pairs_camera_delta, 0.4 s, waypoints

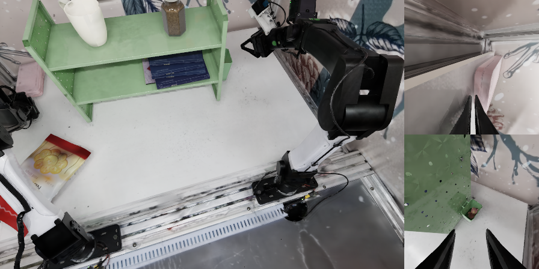R 155 -302 735, -62 -22 76, 68 -64 37, 50. L -673 -134 879, -31 -44 84, -15 -85 -50, 8. Camera 714, 0 -49 -87

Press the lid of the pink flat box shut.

R: position x=+0 y=+0 z=+0 rotation rx=+0.1 ry=+0.1 rz=+0.0 | L: position x=+1 y=-5 z=-4 rotation rx=+1.6 ry=+0.2 rz=-3.8 grip=-1
